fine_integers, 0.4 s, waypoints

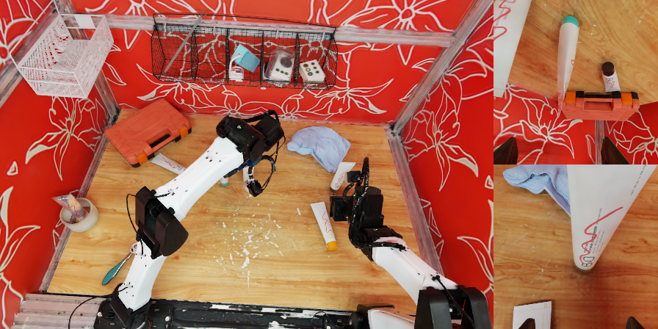R 351 -274 92, 79 3 -62, 7 -100 5, 66. L 394 81 202, 47 32 -83, -64 77 -7, 61. Camera -85 25 883, 56 1 -83, 5 -100 3
35094,-27415,9179,28129,1346,13677,6579,39386,8077,20172,-8913,23918,1843,6103

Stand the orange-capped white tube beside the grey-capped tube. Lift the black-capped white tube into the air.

31947,-25450,8824,30524,2548,6721,6620,41865,18710,18208,-12159,25750,983,6016
